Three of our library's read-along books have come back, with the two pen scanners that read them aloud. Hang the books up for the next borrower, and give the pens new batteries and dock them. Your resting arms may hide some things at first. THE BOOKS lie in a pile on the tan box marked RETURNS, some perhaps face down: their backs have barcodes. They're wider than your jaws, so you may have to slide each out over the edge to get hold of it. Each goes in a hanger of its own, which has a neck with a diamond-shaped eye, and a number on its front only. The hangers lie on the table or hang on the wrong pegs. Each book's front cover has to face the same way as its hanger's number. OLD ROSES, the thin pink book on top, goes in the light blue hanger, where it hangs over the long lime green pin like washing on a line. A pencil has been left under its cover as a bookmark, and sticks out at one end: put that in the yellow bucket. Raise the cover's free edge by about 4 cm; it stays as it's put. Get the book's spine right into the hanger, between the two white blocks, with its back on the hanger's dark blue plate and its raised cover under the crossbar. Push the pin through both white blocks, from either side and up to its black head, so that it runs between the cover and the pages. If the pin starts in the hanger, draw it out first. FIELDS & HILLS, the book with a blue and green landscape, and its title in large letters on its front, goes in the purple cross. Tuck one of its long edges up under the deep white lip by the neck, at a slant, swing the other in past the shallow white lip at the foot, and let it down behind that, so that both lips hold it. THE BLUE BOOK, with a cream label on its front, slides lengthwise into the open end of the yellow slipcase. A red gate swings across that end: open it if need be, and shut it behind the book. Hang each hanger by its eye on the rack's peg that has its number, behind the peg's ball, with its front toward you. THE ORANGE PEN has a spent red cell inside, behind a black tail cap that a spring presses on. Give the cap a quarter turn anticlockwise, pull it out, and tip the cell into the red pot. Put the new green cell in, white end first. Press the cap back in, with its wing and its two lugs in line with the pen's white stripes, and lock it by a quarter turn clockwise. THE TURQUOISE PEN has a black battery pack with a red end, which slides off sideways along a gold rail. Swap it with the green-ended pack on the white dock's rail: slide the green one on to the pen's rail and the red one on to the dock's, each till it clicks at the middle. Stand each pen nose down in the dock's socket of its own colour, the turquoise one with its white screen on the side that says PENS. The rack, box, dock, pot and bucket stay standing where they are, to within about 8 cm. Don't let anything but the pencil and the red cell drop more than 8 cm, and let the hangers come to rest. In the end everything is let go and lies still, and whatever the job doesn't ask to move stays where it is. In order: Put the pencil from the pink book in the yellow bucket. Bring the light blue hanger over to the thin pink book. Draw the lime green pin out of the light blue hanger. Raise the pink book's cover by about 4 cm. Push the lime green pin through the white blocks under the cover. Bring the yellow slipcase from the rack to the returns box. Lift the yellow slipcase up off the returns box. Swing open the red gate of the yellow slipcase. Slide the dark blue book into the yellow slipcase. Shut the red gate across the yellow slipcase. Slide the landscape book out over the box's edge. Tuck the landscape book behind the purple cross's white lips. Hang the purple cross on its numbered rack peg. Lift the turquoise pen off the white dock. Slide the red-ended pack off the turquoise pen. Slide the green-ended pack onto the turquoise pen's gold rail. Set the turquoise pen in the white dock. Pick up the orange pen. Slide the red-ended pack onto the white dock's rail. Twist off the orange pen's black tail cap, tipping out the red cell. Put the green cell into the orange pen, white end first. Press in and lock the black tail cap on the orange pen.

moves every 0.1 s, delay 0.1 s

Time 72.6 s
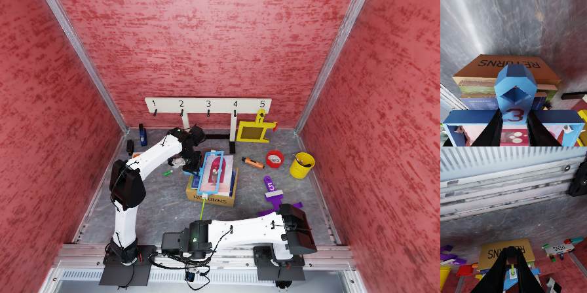C551 R478690291486595530403482514014 L473690363518598499513499599034

R501501508 L496511497496500504490
R501501508 L496511497496500504490
R501501505 L496511497496500503490
R501501505 L496511497496500503490
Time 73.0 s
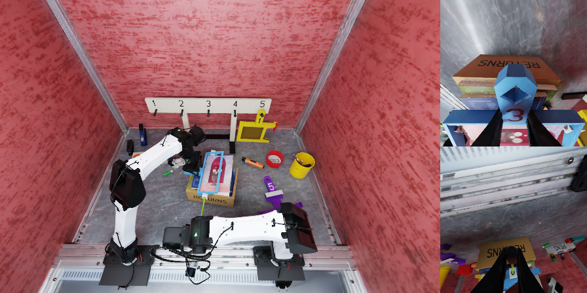C551 R478690294486595530403482514014 L473690363518598499513499599034

R501501506 L496511497496500504490
R501501508 L496511497496500504490
R501501508 L496511497496500503490
R501501508 L496511497496500503490
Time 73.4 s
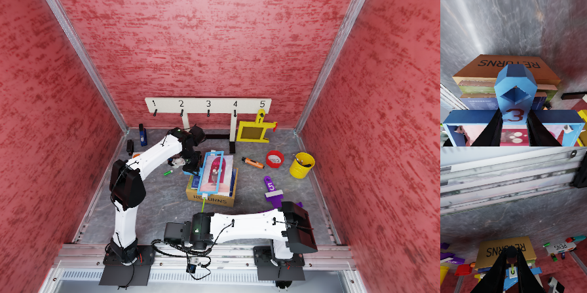C551 R479690296486595530403482514014 L473690363518598499513499599034

R501501505 L496511497496500504490
R501501505 L496511497496500503490
R501501505 L496511497497500503490
R501501507 L496511497496500503490
